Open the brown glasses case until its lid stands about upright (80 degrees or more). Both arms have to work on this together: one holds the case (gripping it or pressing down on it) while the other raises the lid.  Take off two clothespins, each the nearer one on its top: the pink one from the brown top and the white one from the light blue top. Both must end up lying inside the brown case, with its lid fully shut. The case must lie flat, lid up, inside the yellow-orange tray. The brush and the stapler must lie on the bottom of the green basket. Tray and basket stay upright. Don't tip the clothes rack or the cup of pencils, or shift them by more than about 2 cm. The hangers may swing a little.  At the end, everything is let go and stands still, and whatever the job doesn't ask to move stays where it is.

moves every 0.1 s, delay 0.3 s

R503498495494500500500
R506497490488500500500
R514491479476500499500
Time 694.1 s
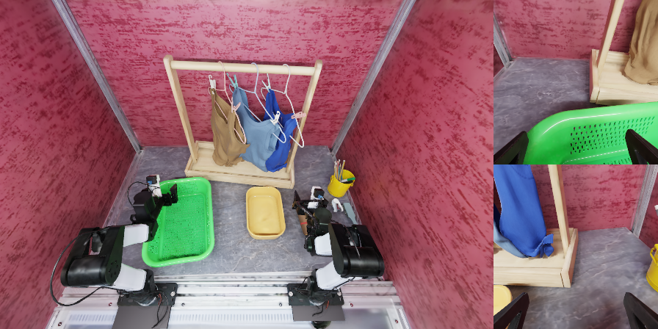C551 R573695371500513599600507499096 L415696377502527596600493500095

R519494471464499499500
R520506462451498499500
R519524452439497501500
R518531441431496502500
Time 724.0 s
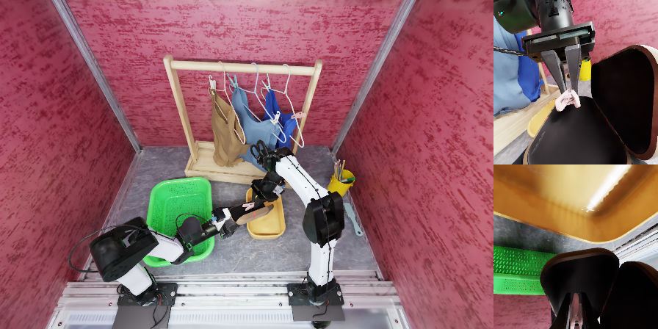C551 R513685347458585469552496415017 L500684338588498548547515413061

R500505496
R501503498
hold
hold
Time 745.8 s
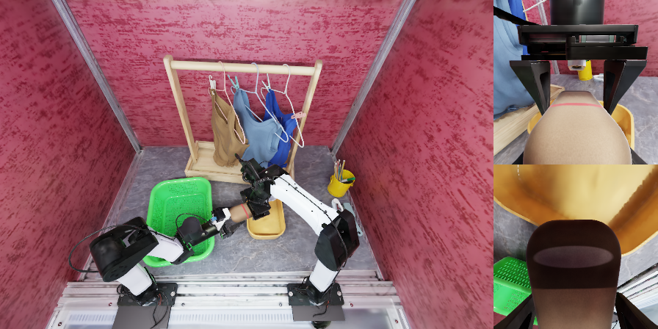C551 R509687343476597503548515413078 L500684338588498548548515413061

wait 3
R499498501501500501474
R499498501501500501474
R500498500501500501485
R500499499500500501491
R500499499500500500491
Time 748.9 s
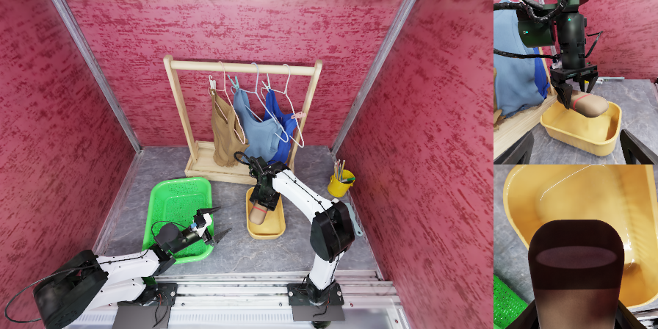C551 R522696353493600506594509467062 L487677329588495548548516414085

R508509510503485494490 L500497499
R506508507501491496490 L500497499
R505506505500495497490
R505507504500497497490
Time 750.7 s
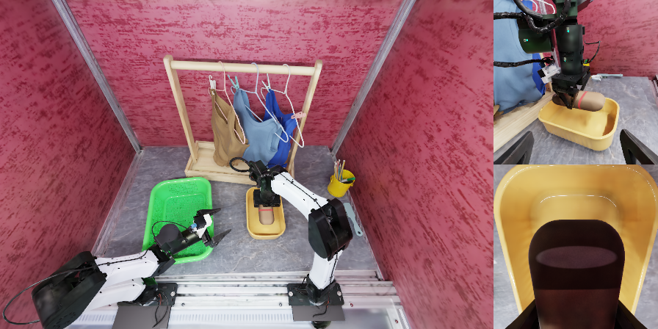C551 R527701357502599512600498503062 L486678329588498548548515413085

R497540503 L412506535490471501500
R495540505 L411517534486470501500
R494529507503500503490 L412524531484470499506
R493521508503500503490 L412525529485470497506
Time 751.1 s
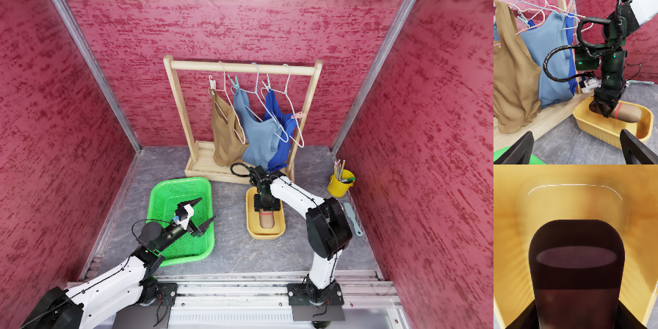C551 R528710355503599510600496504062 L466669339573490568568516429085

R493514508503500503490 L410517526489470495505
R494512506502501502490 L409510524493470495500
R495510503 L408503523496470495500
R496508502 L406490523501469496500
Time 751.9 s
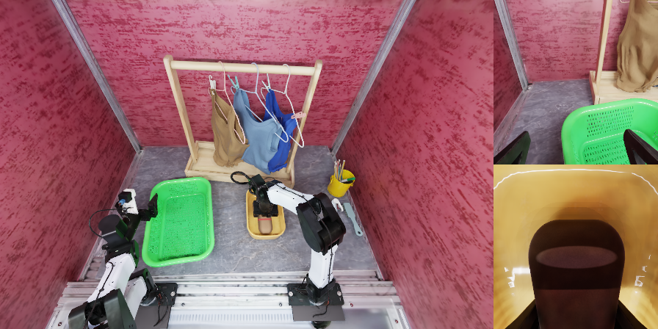C551 R527722356502599512600497504062 L401679356503508600600499497092

R498502499500501501511 L476478507508491504500
R498502498 L486481505506495504500
R498501498 L491485503505497503500
R499501498 L493487503504498503500
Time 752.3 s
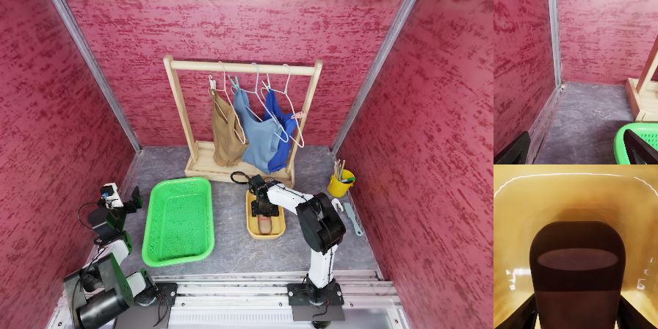C551 R527723357502599512600498504074 L384679360483508598598497517092

L494488503504498502500
L494488503504498502500
L496490503503499502500
L497494502
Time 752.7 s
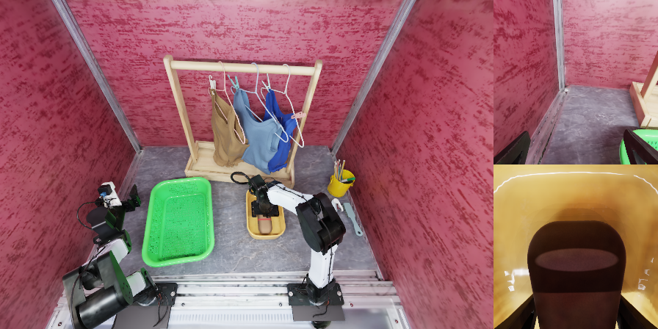C551 R527723357502599512600498503074 L382677361480505598598498520092

L499497501
hold
hold
hold
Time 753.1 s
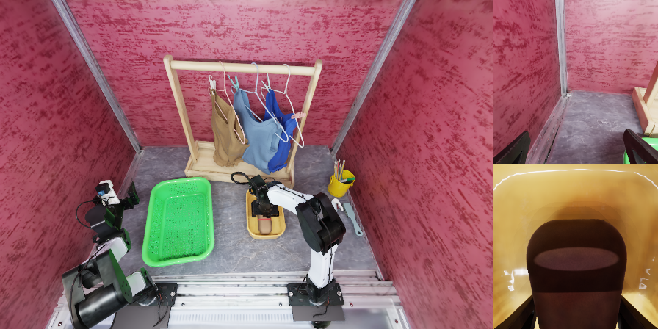C551 R527723356502599512600498502075 L380674362479502598598499521092

R500489498
R500478496
R500454491
R499429488
R514418488504499502500
R531422485505499501500
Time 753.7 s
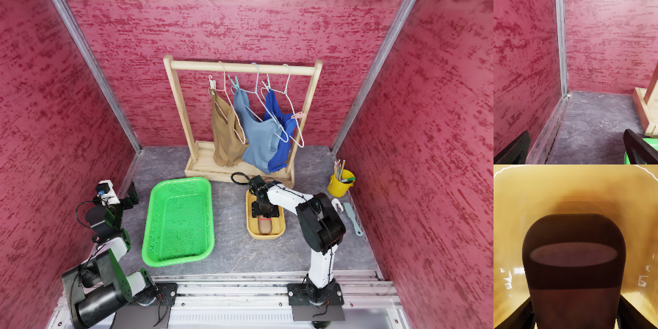C551 R528722355503599510600497502075 L380674362479502598598499521092

R558452483503499499492
R575476487503499498492
R582494490503498497489
R579499492505495498494
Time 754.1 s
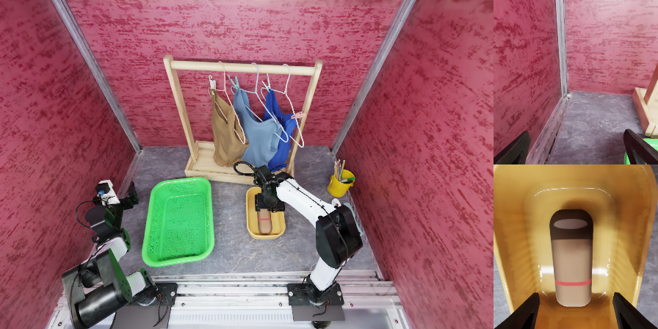C551 R531700353499599517600501501073 L380674362479502598598499521092

R574496498508493499491
R572494503510491500494
R571494506512490500492
R571497507513489499495
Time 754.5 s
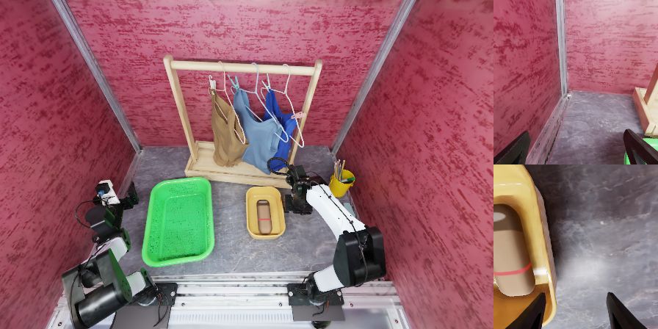C551 R559699349503598517600499494061 L380674362479502598598499521092

R568501506514489498494
R566502508516488496500
R562505510518488495500
R561508512519488494500
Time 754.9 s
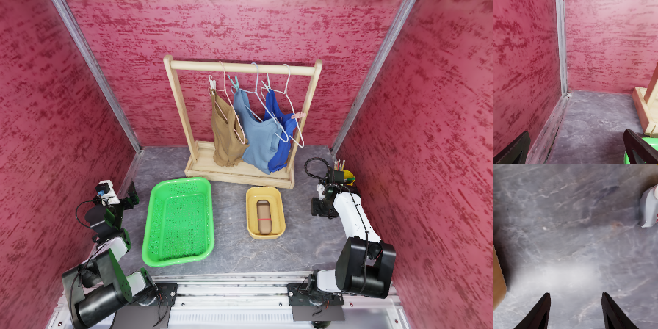C551 R586700348502597524600500491052 L380674362479502598598499521092

R560514513520489493500
R560517514521490492500
R555514515521490491500
R552510517521491490500
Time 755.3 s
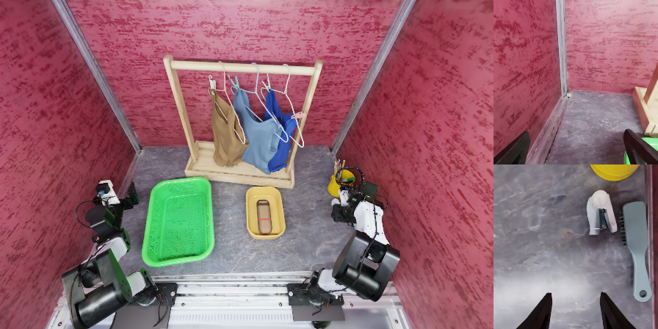C551 R607704347504593536600499492049 L380674362479502598598499521092

R539502518518491490500
R528498517515492492500
R515493515511492494500
R507493512508494495500
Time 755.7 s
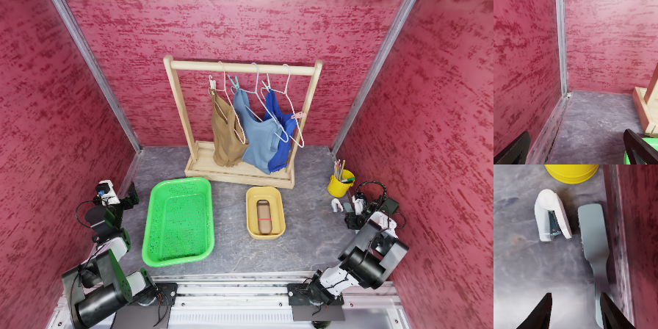C551 R624712346506587549600496493049 L380674362479502598598499521092

R503493509506495497500
R503494507505496497500
R502495505504497498500
R501496505503497498500
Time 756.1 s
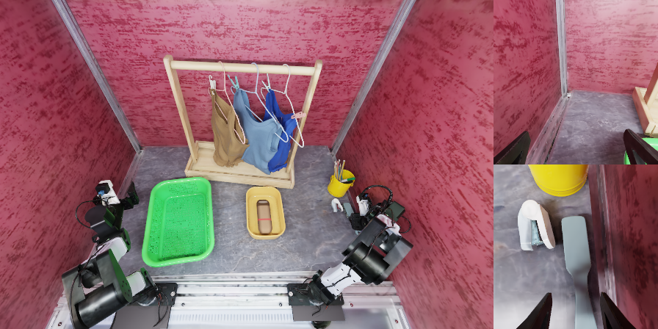C551 R629713349508583556600492497049 L380674362479502598598499521092

R501497503503498499500
R500498502
hold
hold
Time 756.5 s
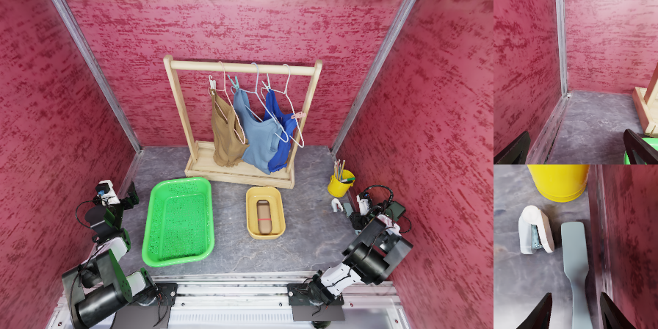C551 R630712350508581558600491499049 L380674362479502598598499521092

hold
hold
hold
R501503503501500500500
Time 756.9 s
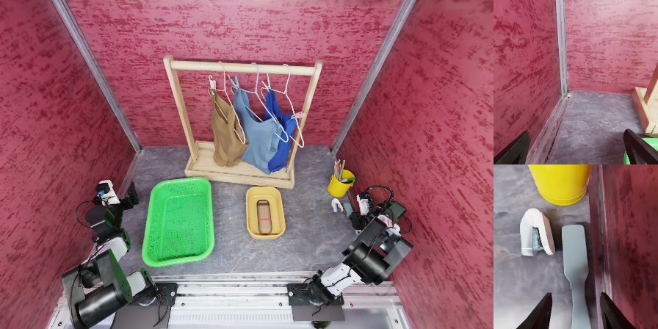C551 R630712351508580559600491500049 L380674362479502598598499521092

R501507506502500500500
R501515514505499500500
R501523520507498501500
R502524523509499501500
R503521526510498500500
R503511525509499498500
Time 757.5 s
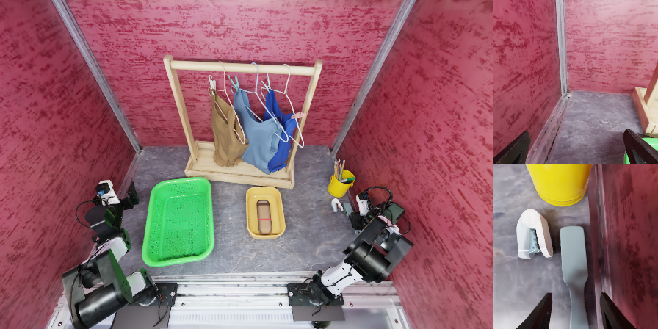C551 R630714352508579561600490500049 L380674362479502598598499521092

R503505523507499498500
R502501517505500498500
R501501513503500500500
R501501509
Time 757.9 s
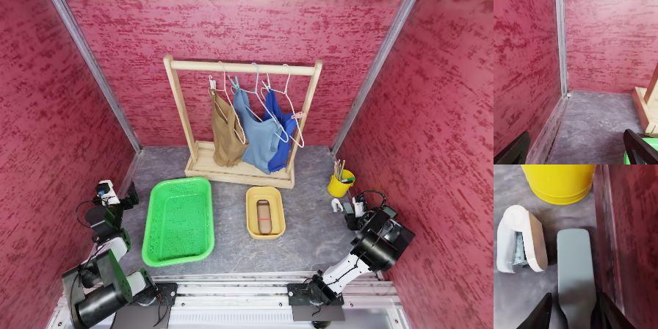C551 R630723357506575566600491501049 L380674362479502598598499521092

R499501507
R499499506
R500498507
R499499506
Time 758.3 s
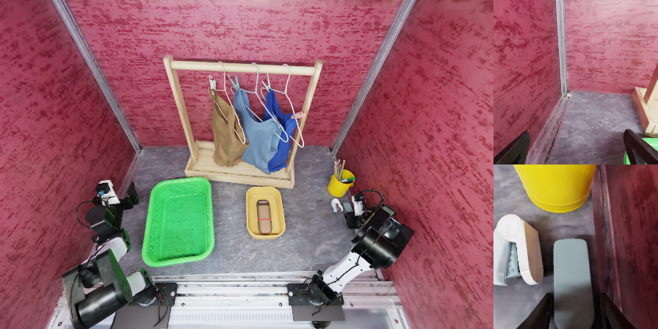C551 R631723359507573568600490501049 L380674362479502598598499521092

R500498506
R500498506
R501498505
R501498503
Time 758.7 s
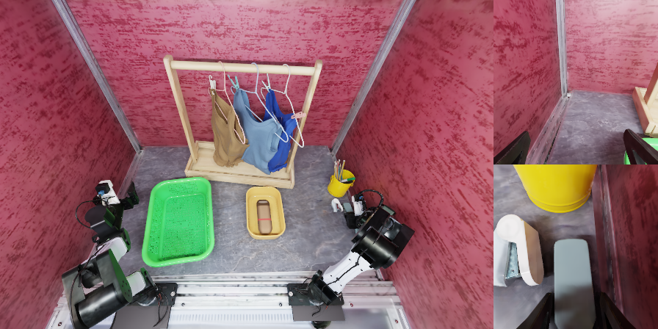C551 R631723359506573568600491501049 L380674362479502598598499521092

R501499501
hold
hold
R501500500500500499468
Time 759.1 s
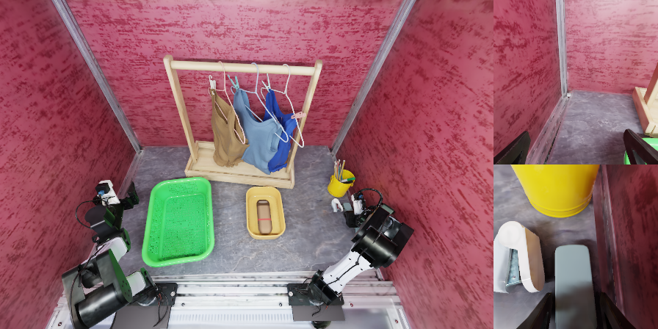C551 R631723360506573568600491501049 L380674362479502598598499521092

R501500500500500499468
R501500500500500499483
R501500500500500499485
R501500500500500499485
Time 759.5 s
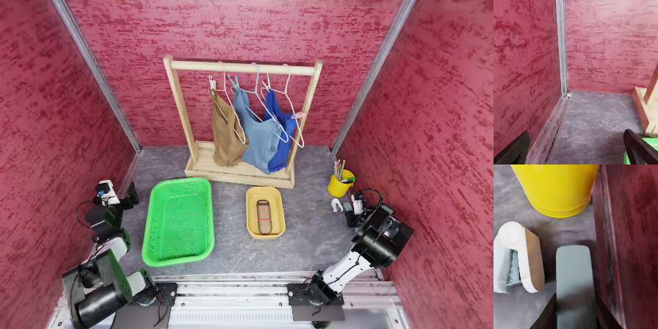C551 R631723360506573568600491501034 L380674362479502598598499521092

R500500500500500499485
R499491497
R498482495
R494461489
R493440486
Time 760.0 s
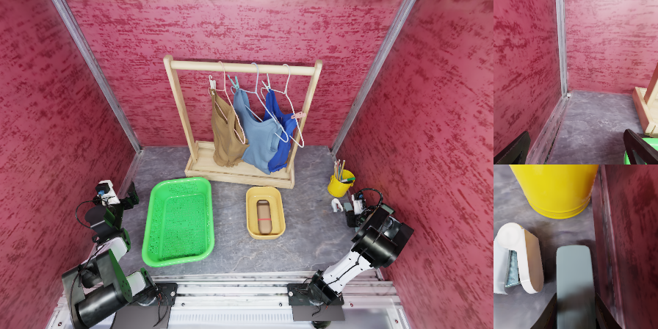C551 R631723361506573569600491501033 L380674362479502598598499521092

R479428485501500499490
R465430484501499501490
R434454484498499505490
R412474487497498508490
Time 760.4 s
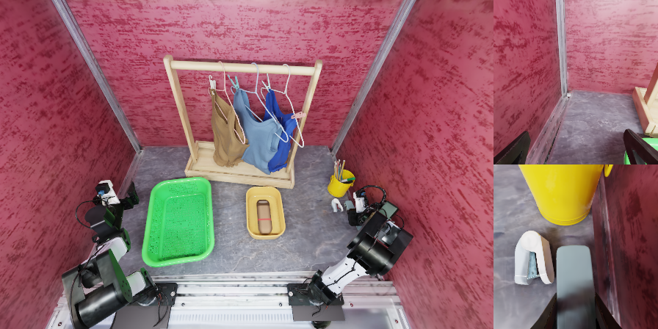C551 R629712359507572569599490501033 L380674362479502598598499521092

R398490489496499509490
R401498487495502509490
R408498489495506508490
R414496490496508507490
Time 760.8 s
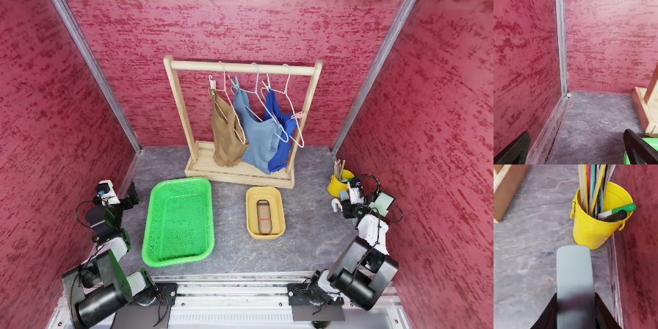C551 R609693358503568573599488507033 L380674362479502598598499521092

R419497490497510506490
R423498490497512505490
R426498490498514504490
R428494493500515504490
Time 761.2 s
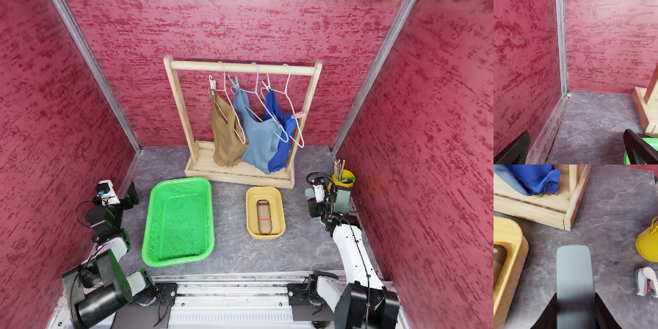C551 R572689358491569572598495518033 L380674362479502598598499521092

R429488497503515504490
R429485499505515505490
R427486498505514505490
R425488497505514505490
